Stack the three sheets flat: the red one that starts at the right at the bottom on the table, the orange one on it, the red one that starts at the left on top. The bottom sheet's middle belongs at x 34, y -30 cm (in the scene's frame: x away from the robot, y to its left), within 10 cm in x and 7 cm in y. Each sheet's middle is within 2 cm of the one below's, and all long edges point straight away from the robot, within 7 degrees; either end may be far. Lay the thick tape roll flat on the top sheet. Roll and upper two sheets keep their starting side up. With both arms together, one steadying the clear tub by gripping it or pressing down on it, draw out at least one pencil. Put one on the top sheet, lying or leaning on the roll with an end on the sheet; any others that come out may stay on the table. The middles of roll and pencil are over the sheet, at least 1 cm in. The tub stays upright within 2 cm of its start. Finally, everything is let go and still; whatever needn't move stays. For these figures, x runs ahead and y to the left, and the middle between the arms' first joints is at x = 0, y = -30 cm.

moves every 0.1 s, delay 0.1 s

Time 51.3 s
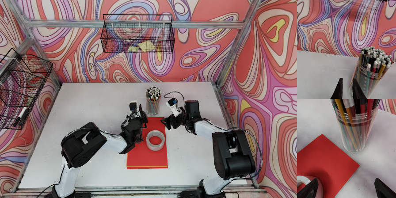C551 R526695387435550557571513569091 L491678391504499600598482496015

R503483534524485520500 L540501497
R499480524520487515500 L525503498
R494477524521488514500 L519504499
R490474525521489514500 L515504499499498502500
R491480526519491513500 L517503499
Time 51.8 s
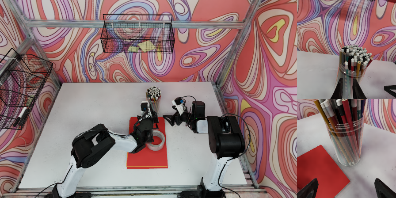C551 R527697396421526555560511580091 L503678392504499600598482496015

R492485519516493512500 L515502497
R492483514515494511500 L511502497
R492482511514494510500 L508501498
R492483510512495509500 L508501498
R493485509511496507500 L508502498
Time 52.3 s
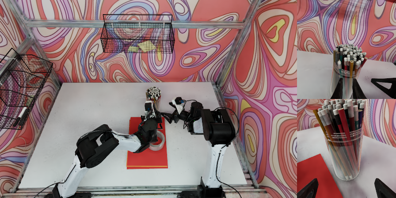C551 R525699401416510553554509584091 L506678392503498600598482497015

R493487508510496507500 L507502497
R491489507511495508500 L505501497
R491490505509495507500 L504501498
R493490502507495505500 L504501498
R495487501506496504500 L504500498
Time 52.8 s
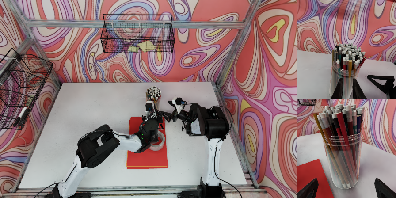C551 R523699403414499551551506586091 L507679391503499600598482497015

R496487502505497502500 L504500498
R497492502503498501500 L502501498
R497495502
R498496502
R498498501
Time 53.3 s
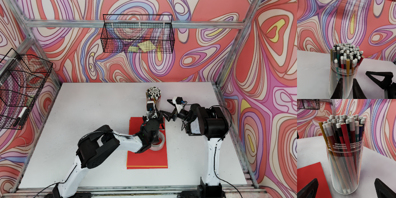C551 R522696404413496550549503587091 L508679391503499600598483496015

hold
hold
hold
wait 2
R493502503 L500501504
R485503507 L501501508
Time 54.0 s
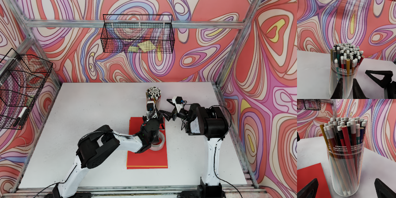C551 R522696404413496549549503587091 L508679391503499600598483496015

R479504510 L501501513
R478505511 L502499515
R488505510498503500500 L499498514
R494504510498504500500 L499498513
R496504511498504500500 L500499511
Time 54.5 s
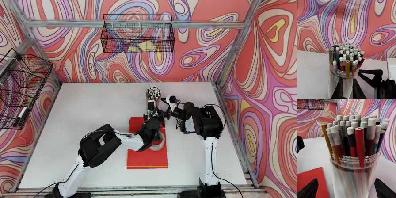C551 R513697406411495546546502589091 L508679394502499600599483498015

R495503512498504500500 L502498508
R493503511498503500500 L502498506
R495504508497503500500 L501498505
R495504507497502500500 L501498505
R494504506497502500500 L501498505
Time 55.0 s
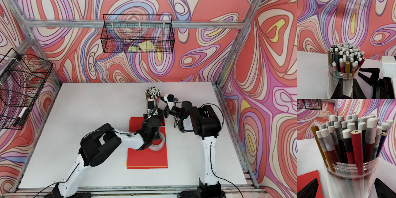C551 R511696409412494547547501588091 L509680395502500600599484498015

R494504506497502500500 L500498505
R495505505497502500500 L500498504
R497503504 L500499502
R498501503
R499501502498501500488
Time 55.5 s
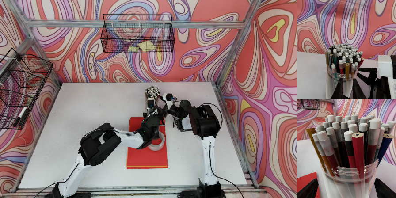C551 R509696410412494548548502588091 L509679396503499600599484497015

R499501502498501500488
R499501501498501500492
R498501501498500500495
R498501501498500500495
R498501500498500500495
R498501500498500500505
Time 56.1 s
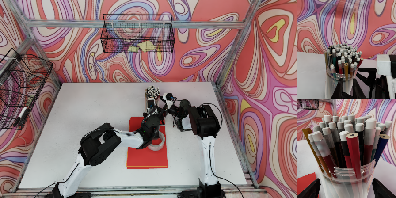C551 R510696411413495549549502587084 L509679396503499600599484497015

hold
R498501500
hold
hold
hold
hold
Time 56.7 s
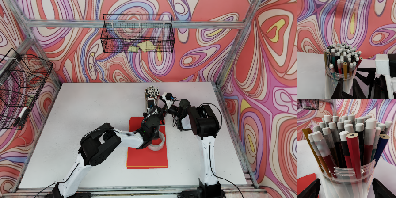C551 R509696411413495549549502587084 L509679396503499600599484497015

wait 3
R500500499 L498499503
R500499499 L497499506
L496499509
L495500512
L496502514
L498504516
L500505515
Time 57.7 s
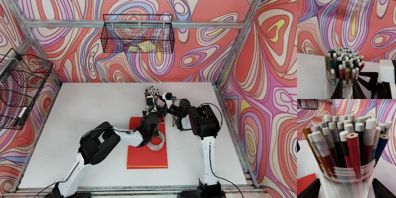C551 R509696411413495549549503587084 L507678400502498600598482497015

L501504513
L500504510
L500504508
L500504505
L500505504
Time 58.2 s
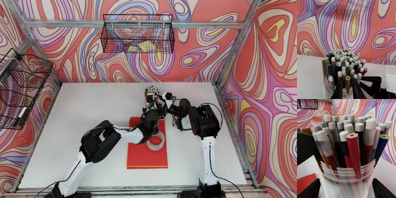C551 R509696411413496549549503587084 L508678403503498600598482497015

L500504503
L500504502
L499504502499501501485
L499504502499501501485
L499503502499501501495
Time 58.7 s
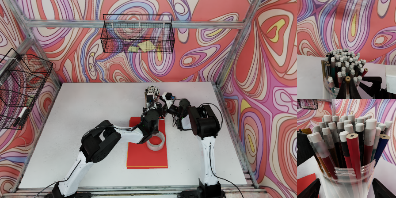C551 R509696411413496549549503587084 L508678404503499600598483496004

L499504502
L499503501
L498498500
L497493500
L497493499
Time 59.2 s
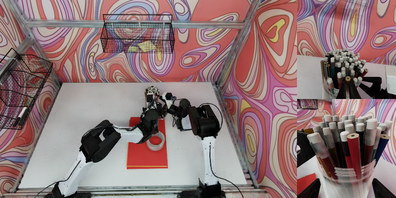C551 R509696411413496549549503587084 L508678404504499600598483496004

L496490499
L495487498
L495484498
L494482497
L493479497
L493476496
L493476496
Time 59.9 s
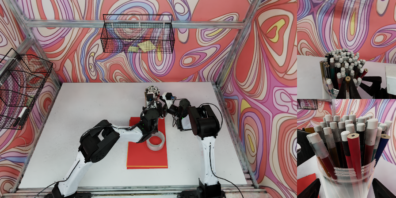C551 R509696411413496549549504587084 L508678404505501600599485495004

L493477496
L493477496502498498496
L493478496502498498496
L493478496502498497496
L493478496502498497496
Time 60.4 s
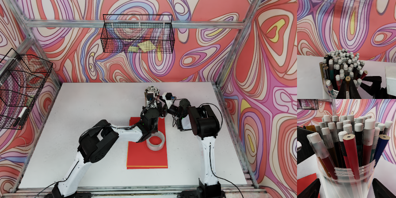C551 R509696410413496549549504587084 L508677404505502600599485495004

L494479497503498497496
L496486498502499498496
L497495499
hold
hold
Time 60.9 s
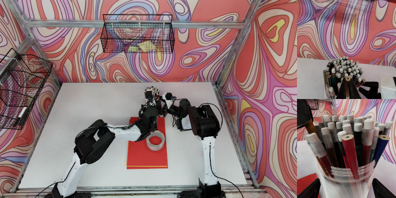C551 R509696410413496549549504587084 L506672403505501600599484496004

hold
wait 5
L500494500
L498488499
L496476497
L494464496
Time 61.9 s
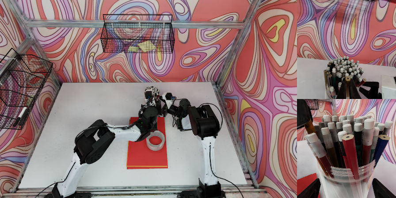C551 R509696410413496549549504587084 L506671403504500600598483496004

L492456495
L491456494
L492460495
L493464496498500503496
L494464496498500503496
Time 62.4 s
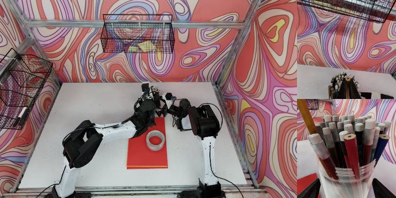C551 R509696410413496549549504587084 L503653401504498600598481496004

L495461496498500503496
L494458496
L494456495
L495461486494501503496
L497467476489502504496
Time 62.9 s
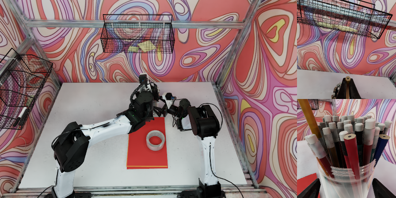C551 R509696410413496549549504587084 L500638399504499600598482496004

L496490469482503505496
L495512465476503506496
L495536467472504507496
L494550471469504508496
R500500500500500500514 L492556473468504508496
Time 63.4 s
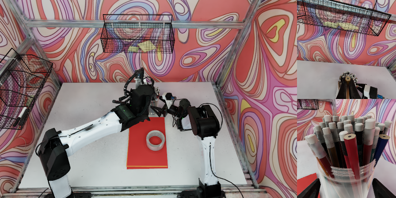C551 R509696410413496549549504587084 L496637389505522597599486498004

R500500500500500500509 L492554473468505506496
R500499500500500500507 L491549472469505505496
L490546471470505504496
R503496499 L489544472470504504496
R505492498 L487544473470503504496
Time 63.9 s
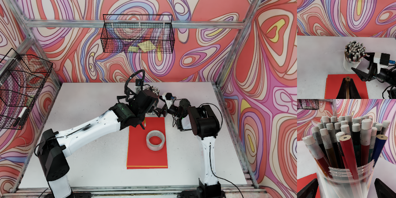C551 R509696410413496548548504588091 L493656380508555583600493495004

R510485494 L488545474469503504496
R515478490 L490549474469503505496
R526471486 L492552475469503506496
R534470483 L494555476470503506496
R530477484 L496547479474503506496
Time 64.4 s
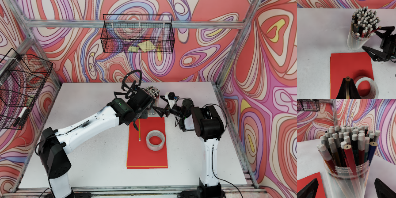C551 R515690407413496549549505587091 L489669374508579561600494494004

R531483484500503498500 L497543481475503505496
R533486483498506497500 L498541482475503505496
R529488485498507496500 L497537484478502505496
R535487489498511495500 L497541483477502506496
R538490490496514493500 L497543482475503506496
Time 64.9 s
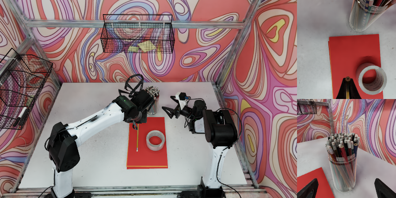C551 R528684401417499556556505583091 L488682370507591541600496492004

R534496491495513494500 L498538484478503506496
R539496493494516493500 L497540484477503506496
R541499493493518493500 L498541483475504507496
R537502493492516493500 L499536485477503506496
R537500494493517493500 L498541484474504507496
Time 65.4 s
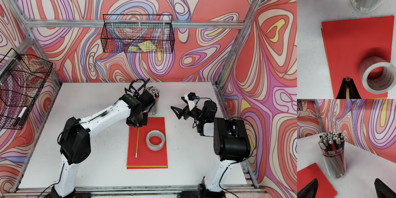C551 R542680397429508570571506571091 L489694370505598520599497490004

R537502494492518492500 L496545480472504508496
R533504492492518492500 L496545480474504507496
R529504494492517493500 L494545478477503507496
R519506496494512495500 L493534478483502506496
R512508497495507497500 L495524482488502504496
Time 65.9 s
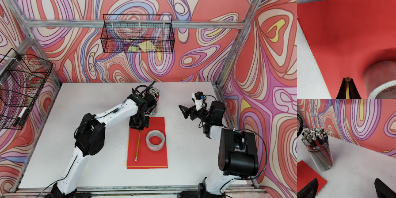C551 R551678395445519581583504556091 L490709368501600499599499487004

R508508498497504498500 L496519485491501504496
R506504498499503498500 L495521487492501504496
R506501498500502498500 L494523486492500505496
R505501498 L493524486492500505496
R504499499 L493522486492500505496
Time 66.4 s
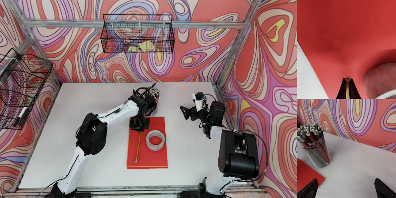C551 R553681395448522582585505553091 L490711368502600498599498486004

R502497499 L493519486492500505496
R501497500 L493517487492500505518
L493516486492500505518
L493516486492500505514
L493516486492500505500
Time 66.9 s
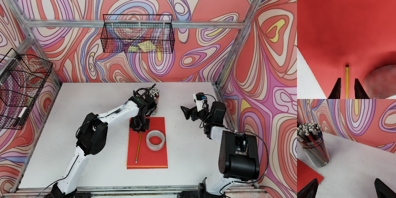C551 R553680395448522583585504552091 L490712368502600498599498486021

L493514486493500505500
L494509489494500504500
L496494492497500503500
L498483496
L501468499
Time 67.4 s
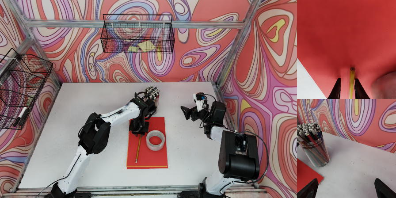C551 R553680395448522583585504552091 L488715364496599490599502486021

L502455503
L502460503
L493460501506500499500
L484459498511501499500
L482451500515501497500
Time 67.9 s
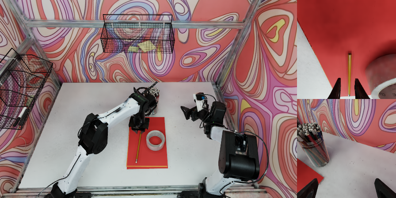C551 R553680395448522583585504552091 L486707363495599489599503486021

L477445507521501494500
L473450514525502493500
L467461515525502494500
L464468520525501495500
L465471522526501494500
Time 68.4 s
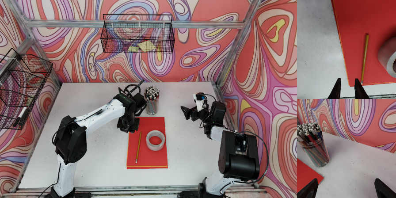C551 R553680395448522583585504552091 L473694360499600506599502485021

L468471522526502494500
L479473521522502495500
L485473522521502495500
L488476520519502495500
L484479516517501496500
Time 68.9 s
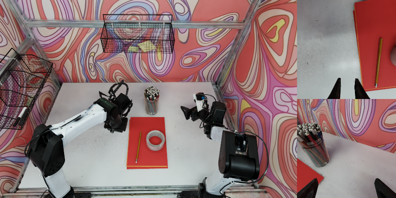C551 R553680395448522583585504552091 L462691361502598522599502484021

L486477516517500496500
L489476516516500496500
L492478515515501497500
L492479515514500497500
L492480514514500497500
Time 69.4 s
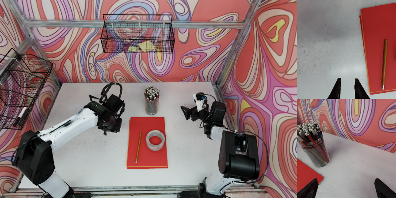C551 R553680395448522583585504552091 L456689362504596529598501483021

L492480514513500497500
L493479514513500497500
L496479514512500497500
L498481513511499498500
L500482512510499498500
